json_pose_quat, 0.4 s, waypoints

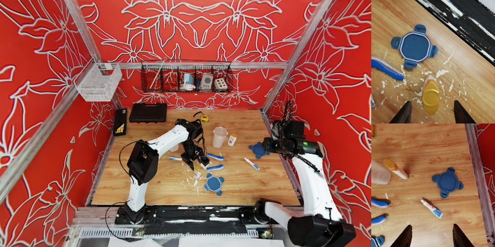R 272 -351 233, 56 -6 -82, -11 -99 0, 51. L 213 8 130, -40 -31 -86, -65 76 3, 51. Camera -128 62 873, 65 0 -76, 0 -100 0
{"right": {"position": [0.272, -0.351, 0.233], "rotation": [0.015, 0.954, -0.051, 0.296], "gripper": 0.051}, "left": {"position": [0.213, 0.008, 0.130], "rotation": [0.249, 0.339, -0.904, 0.076], "gripper": 0.051}}

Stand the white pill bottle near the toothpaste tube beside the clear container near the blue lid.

{"right": {"rotation": [0.015, 0.954, -0.051, 0.297], "gripper": 0.052}, "left": {"position": [0.208, 0.000, 0.086], "rotation": [0.243, 0.331, -0.908, 0.086], "gripper": 0.052}}
